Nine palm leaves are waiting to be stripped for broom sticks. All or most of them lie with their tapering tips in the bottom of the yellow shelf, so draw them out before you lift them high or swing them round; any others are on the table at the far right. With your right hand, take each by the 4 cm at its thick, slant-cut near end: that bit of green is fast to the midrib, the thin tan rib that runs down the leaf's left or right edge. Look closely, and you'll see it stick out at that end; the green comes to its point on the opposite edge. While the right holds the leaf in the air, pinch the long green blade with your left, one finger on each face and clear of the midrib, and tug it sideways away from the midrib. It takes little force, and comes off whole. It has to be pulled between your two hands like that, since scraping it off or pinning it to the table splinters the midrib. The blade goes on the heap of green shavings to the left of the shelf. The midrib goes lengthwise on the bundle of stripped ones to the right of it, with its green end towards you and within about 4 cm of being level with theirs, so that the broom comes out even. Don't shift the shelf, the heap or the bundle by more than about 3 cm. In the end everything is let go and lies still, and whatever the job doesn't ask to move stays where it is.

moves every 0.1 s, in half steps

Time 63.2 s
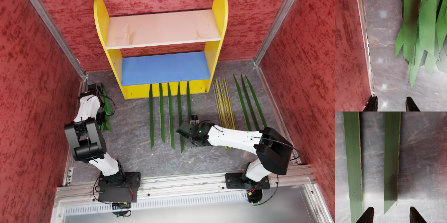C561 R528726336502595530600495507037 L393716355453587487587548509030

R494508501504506496500
R500506502504504496500
R504504502505504494500
R506504503505504494500
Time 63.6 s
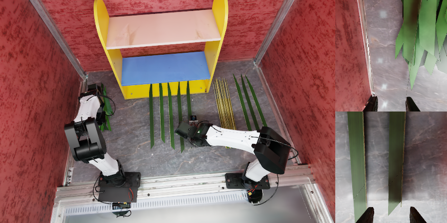C561 R527727336502595530600496507037 L393716355453587487587548509030

R508504503505504494500
R508504501505504494500
R508504501502504496500
R508504501
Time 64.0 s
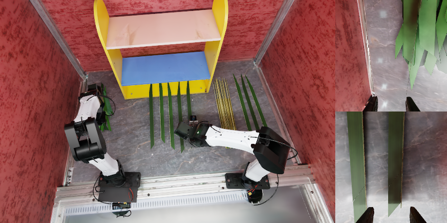C561 R527727336503595532600495505037 L393716355453587487587548509030

R508504501
R506504499
R506504499
R504504496
R504504498
R504502498
R504502498
R502502498
hold
R502526500 L526500497503496490500
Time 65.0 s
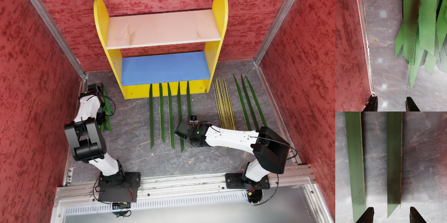C561 R527727336504595532600495505037 L393716355453587487587548509030

R502548502500502498500 L545498492504492484500
R500550502 L549496489504492482500
R491532505 L552494485502492480500
R487510509505500509500 L548494485502492480500
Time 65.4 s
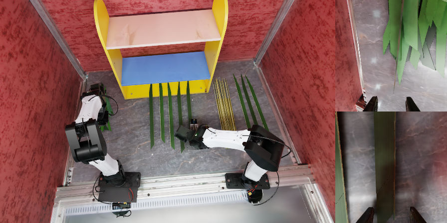C561 R530734335508595530599490504037 L398716354458590488589543513030

R487504509505500509500 L544494484502492482500
R491504505503500506500 L542494486502494484500
R491502505 L535494487501494486500
R494502503 L531496487499496486500
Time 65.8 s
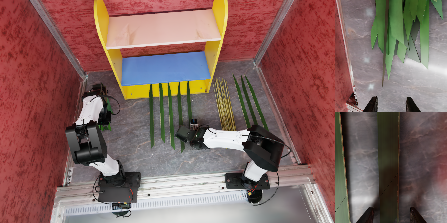C561 R529735336506595531600493504037 L404716353465593488592536517030

R496504502 L529498487499496488500
R496504502 L527496487499496488500
R498506500 L529496487499496488500
R500506498 L521496488499498492500
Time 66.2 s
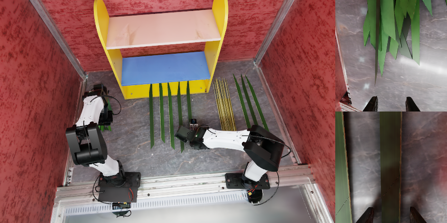C561 R528735336505595532600494504037 L406716353469594489593533518030

R500506498 L517496490499500494500
R502506498 L511498491
R502506498 L509498491
R502506498 L509498491
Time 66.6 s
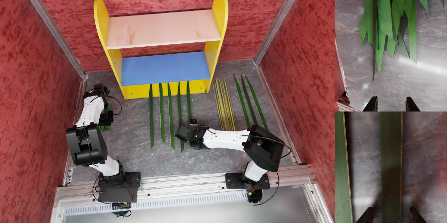C561 R528735336504595532600494504037 L408716352470595489593531519030

R502506496 L507498491
R502506496 L507496493
R502506496 L505498494
R502506496 L502500496
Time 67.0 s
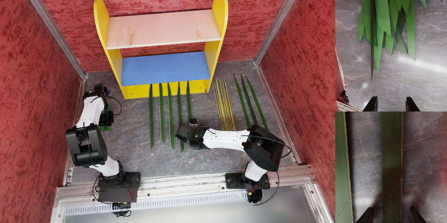C561 R528736337504594533600494504037 L408715351472595488593530519030

R502506496
R503506494
R503506494
R502506496498500498481 L529498495503496490500
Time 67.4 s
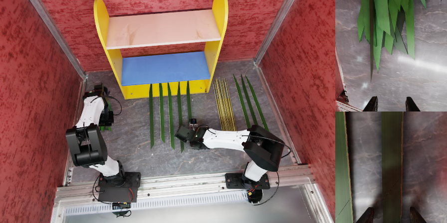C561 R528736337504594533600494504037 L408715351472595488594530518030

R504506496498500498481 L557496490504492478500
R504506496498500498471 L582494482507488471500
R505506494496500498479 L592494479509484467500
R505506494496500498480 L589496478509482467500
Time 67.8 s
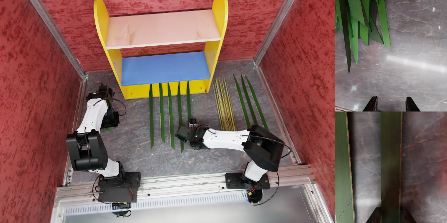C561 R527736337503594533600495504021 L418714349482598491596519522030

R505492490506500499480 L582496482507482469500
R505478486516500498480 L574498485507482471500
R509462469515498510490 L580498486511484473500
R510448455506494519490 L588496484517482473500
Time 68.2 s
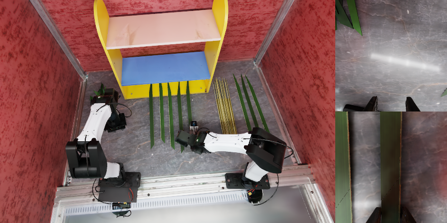C561 R528735334504593537600494505021 L430714346496600495596505528030

R507446469504496522490 L569496493516486479500
R493440467499494530490 L570494501518484478500
R490446455497490532490 L574496505520482478500
R491448445493486531490 L578498504520482478500
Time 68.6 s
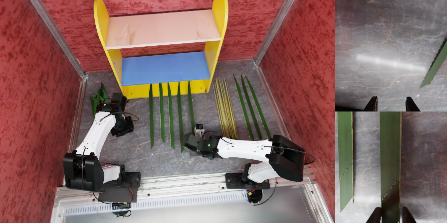C561 R532729326493593536600504509021 L443713341507600503594492533030

R490448441491482535490 L586494502523482474500
R490452441489478535490 L588490507525480470500
R491460447491480529490 L575492509523480474500
R489462449489474529490 L579490512523480472500
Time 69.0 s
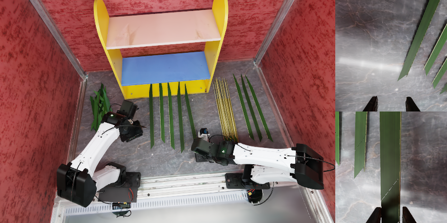C561 R534725318478593529597518516021 L455713337518598513591478536030

R487464450489468529490 L585490512523480470500
R488468461492470523490 L571490515519484474500
R485466466493464525490 L573486515521482472500
R485466470493458525490 L579484518521482468500
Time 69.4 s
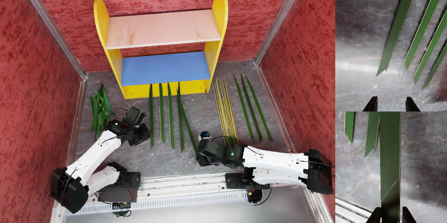C561 R534724312466592520592528527021 L466713335529594520586465538030

R486466475493452527490 L589484511523482466500
R482460480493448529490 L593480513526482464500
R479460490495444530490 L595476519528478463500
R478462494497440532490 L596474521528476461500
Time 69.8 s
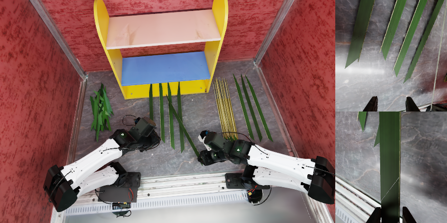C561 R535722312456589507584538539021 L479713330541587527580451536030

R473460505501440532490 L596470523528476459500
R469458509503442532490 L592466525528476459500
R465454513507448533490 L584464528526476460500
R458444520511460533490 L574466529524476464500
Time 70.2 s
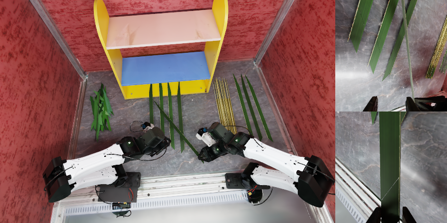C561 R534723315449586493572547552021 L491713328551578537570437535030

R456444522515470532490 L561470530521478468500
R457448524515478528490 L552472527519482472500
R461452526516484526490 L544472526516484475500
R463450529516488526490 L540474524516486479500
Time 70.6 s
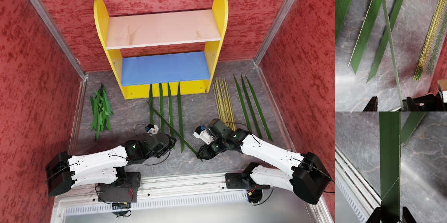C561 R532722316446583490566550557021 L497712328556571544562429535030

R463450531516490526490 L536476522514488481500
R463452529516492524490 L532480519514490483500
R463452529516492524490 L530480517512490485500
R465452529516492524490 L532480517512492485500
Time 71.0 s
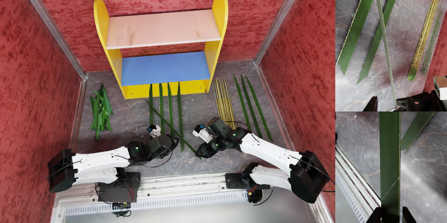C561 R531721318443582490564551558021 L500712328558567547558426534030

R467452527516492522490 L527480517511492487500
R470454523516492522490 L520482518509492489500
R470454519516492520490 L514482517509494491500
R472456519514494519490 L512486517509494491500
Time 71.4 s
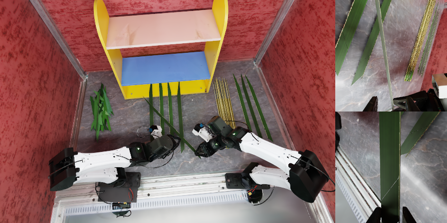C561 R530721319442581490563552558021 L502711329559565548556424534030

R474458518514494517490 L513486515507496493500
R474458518514494517490 L511488515507496493500
R476462516513494515490 L511486513507496495500
R483470510509496513490 L507488509505498494500
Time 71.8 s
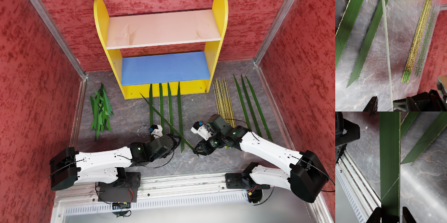C561 R527717321438578493559552562021 L503710330559563551554422533030

R491482505505498507490 L506492505
R498492500 L504494502
hold
hold
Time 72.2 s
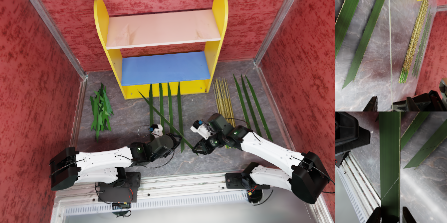C561 R526715322436576494557553563021 L504710330560561551552421533030

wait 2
L514516517498498498500
L525528531496496498500
L527526529496496496500
L521508516497500494500
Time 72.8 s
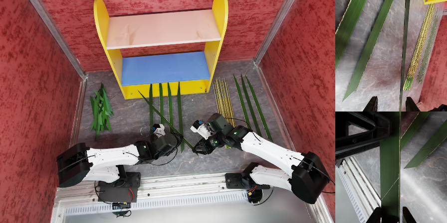C561 R526715322436576494557553563021 L505715334557564552553423536030

L516486504499502490500
L510484501499502490485
L506488499499502494485
L506490499499502494492
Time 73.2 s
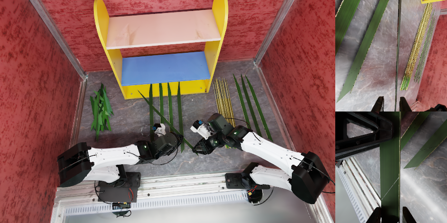C561 R526715322436577494557553563021 L506714334558562552552422535016

L504492498
L504492498
L504492498
L502494498498502496485
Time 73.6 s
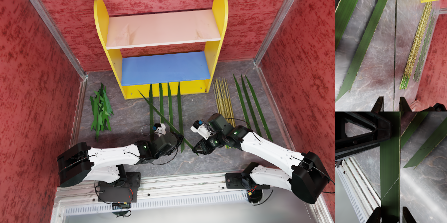C561 R526715322436577494557553563021 L507714334559562552551422535010

L502494498498500496485
L502496498
hold
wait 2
L491490491
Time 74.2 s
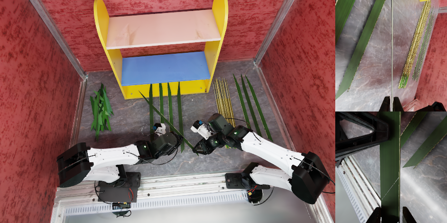C561 R527715321437577494558553562021 L507713334560561552551421535002

L484482482
L471470469
R502504502 L461464464
R502504502 L467486473499498508499
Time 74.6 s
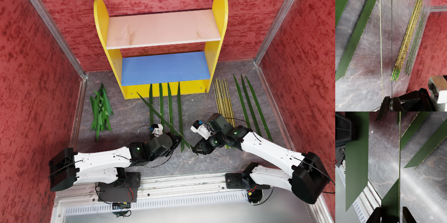C561 R526715321436577494557553563021 L505707330564557551545418535002

L471510487499498514499
L480526498500496518499
L486522501501498514499
L490516503503498512499
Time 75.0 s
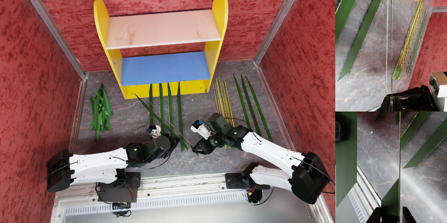C561 R526715322436577494557552563021 L503706329563559551546419536002

L492514503503498512499
L494512501503500510499
L496506502503500506499
R502504498
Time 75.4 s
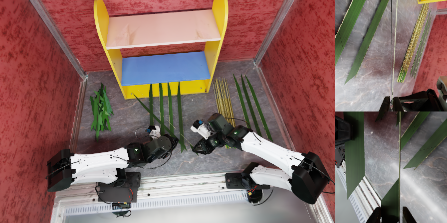C561 R526715322436577494557552563021 L501708329560561552549421537002

R502504498
R500504498
R500504498
hold
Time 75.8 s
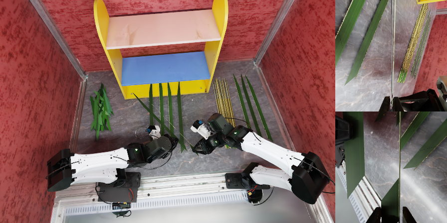C561 R526715322436577494557552563021 L501708329559561552550421536002

hold
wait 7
R505494488510502501490 L484500500496498504499
R508490479518504502490 L464502502493496507499
R515482471532508501490 L435506506489494513499
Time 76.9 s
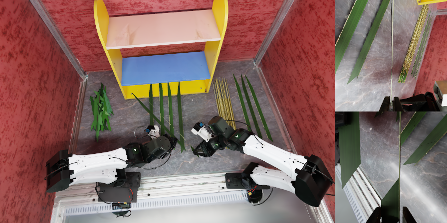C561 R527715319436577497557550565021 L499707329558562552550422536002

R518470476544516504490 L415512508484492519499
R515476493536518503490 L431518503484496519499
R521478508536526503490 L430526497482500524499
R525478516536534502490 L424532497479504526499
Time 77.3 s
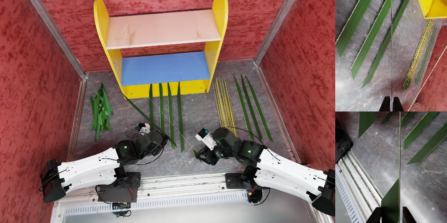C561 R530711314434574514558539571021 L488707332551568552553427543002

R521486514528528501490 L438528496482504520499
R526474521532532505490 L436524496482508520499
R535478532534542505490 L434526494480510522499
R543478530538544506490 L422524500478510524499
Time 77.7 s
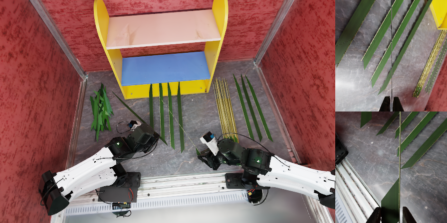C561 R532708312434568531564530571021 L476709335543576549558435549002

R548472539539550508490 L418524500478514524499
R555468556539558508490 L422524496478520524499
R560470562537562508490 L426526495476524522499
R568470569537564508490 L432524493476530522499
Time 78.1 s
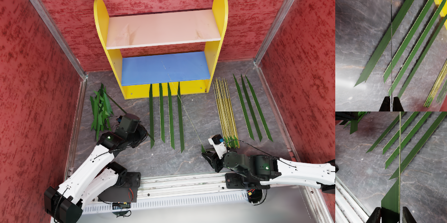C561 R537704314437558551573522565021 L463709339535582545563444554002

R571466571537564510490 L434524496476532520499
R575466574535564507490 L434522496476536520499
R579468574534564505490 L432518499476538518499
R581474572528562503490 L430514501478542516499
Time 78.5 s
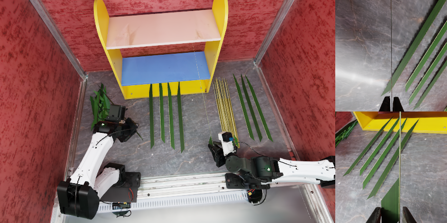C561 R546700323454545576588516544021 L448712344526592531575461554002

R584480568522560502490 L429510503481544514499
R571484555516550502490 L448510495485540511499
R566496545506542497490 L450510493485542509499
R564506540496538496490 L444510495483542506499
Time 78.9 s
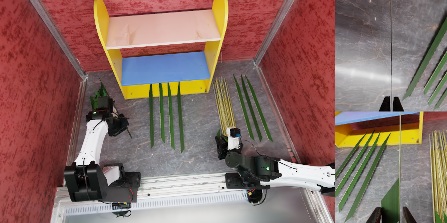C561 R556699330473541587596515522021 L437713348522595521585471543002

R559512534493534493490 L444510499483536504499
R552528525481526492490 L442514498486538503499
R541542516469518491490 L440516496486540501499
R531534511473512493490 L452514493488532499499
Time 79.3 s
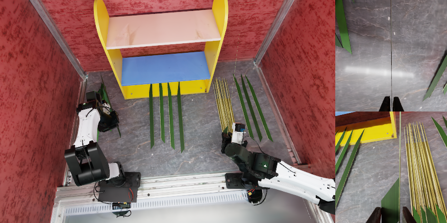C561 R565705335492551586599511503021 L425714352520597513592476532002

R524540504467506493490 L452520495488530497499
R516542500461500492490 L450522493488530495499
R522552500455498490490 L440528496488528495499
R516556498453494487490 L440532498489528493499
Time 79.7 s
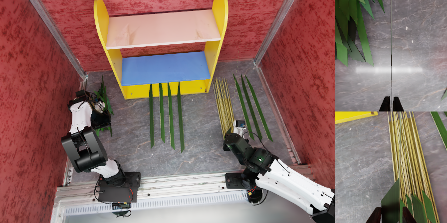C561 R571714336500569573600506493021 L415717355521598508595478521002

R501536494467488493490 L467524491491522493499
R495530493471484493490 L475524492491520493499
R494520495477484494490 L479522490493516491499
R502518500478490494490 L477522492491512491499
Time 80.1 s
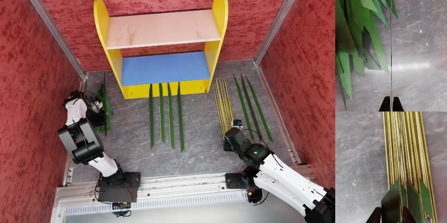C561 R572721335501580560600501496021 L409720356521598505597478512002

R500514502482490494490 L479522490491510491499
R498506504486490495490 L487518489493508491499
R497498508492490497490 L491516489493506491499
R497494510494492497490 L493516487493504491499
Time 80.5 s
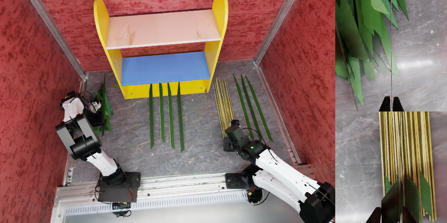C561 R573727334504588548600497499021 L405723357522598503597478507002

R497496510496492498490 L493516489493504491499
R497494512496492496490 L493516489493502491499
R497496512498494496490 L493516491493502491499
R497490514 L499512490493500491499
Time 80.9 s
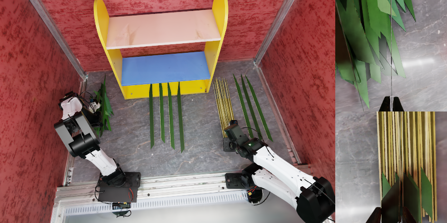C561 R574729334505590543600495501021 L403725357522598502597478506002

R497484514 L503510488495500491499
R497482514506498501490 L507506489495498491499
R497482514 L507506489495498491499
R497482514 L507506487495496491499
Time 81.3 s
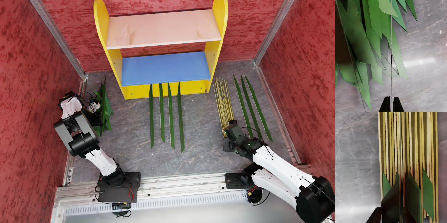C561 R574730334504590543600495502021 L402725358522598502597478504002

R499482514 L507506487495496491499
R499484512 L509506489495498491499
R499490506 L511506489495498491499
R500494502 L513504491495500491499
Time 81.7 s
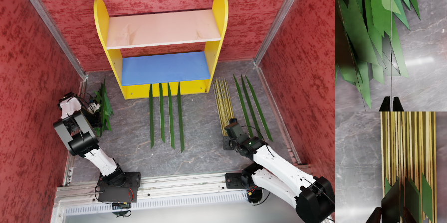C561 R573728336504589545600495502021 L402726357524597501597476506002

R502498500 L511500493497500494499
L507500495
L504498498
hold
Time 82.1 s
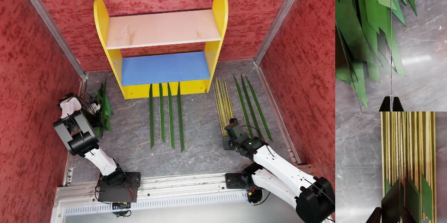C561 R573728336503589545600495502021 L403726356526597499596474506002

hold
hold
hold
hold
R504512498488498499490 L498508502496500500499
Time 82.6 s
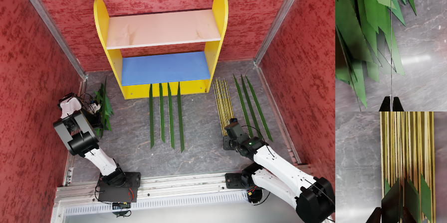C561 R573727336504589545600495502021 L403726356526597499596474506002

R506522497478498500490 L498516500492500499499
R504526496474496499490 L498518500492500501499
R497528492474494501490 L500516500492500501499
R491520489482494504518 L498508500496500504529
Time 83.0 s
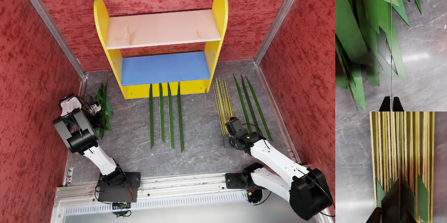C561 R575731336506593536600493502021 L403729356528596496596472507006

R491510493489494505518 L496504502496500504529
R491506493493496505515 L494502501497498506520
R493506493494496503500 L494502501
R493506493494498503500 L496502500
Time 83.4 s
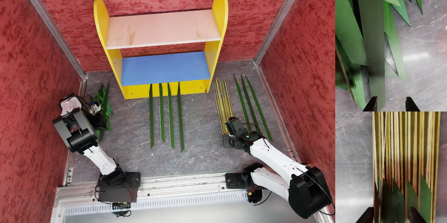C561 R575731336505594534600494503037 L403729356528596496596472508030

R495504493496498504500 L496502500
R497492494 L496470500
R498478496 L498440500
R498466496 L498412500
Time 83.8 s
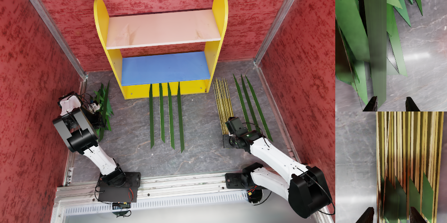C561 R574730336503594533600495504037 L402725357526596495596474508030

R500470496 L502422496
R479472490 L507446487
R457472486494498497500 L512472483
R433476485 L510486485
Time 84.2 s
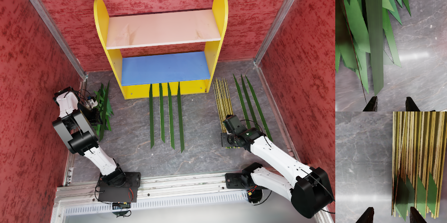C561 R568724336501594533600496509037 L402719357526596495596474508030

R429484487496506498500 L505486490
R431494485498510496500 L505488494
R431498487498514496500 L505488494
R428498493502516498500 L502488496
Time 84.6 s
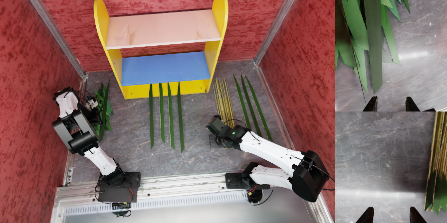C561 R554722334501595530599495513037 L402718356526596494596474509030

R428498495502516498500 L502490498
R426498495504516498500 L502496498
R424498497504516498500
R424500497504514498500
